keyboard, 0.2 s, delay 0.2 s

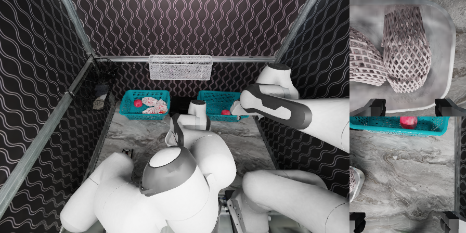R 370 567 453, 1 100 -2, 100 -1 -2, 78. L 104 770 427, -4 97 -23, 90 -6 -43, 52. Camera 886, 0 78 63, 100 0 0

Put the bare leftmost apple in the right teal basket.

L> a39 r5 w33 i3 e2 j1 z26
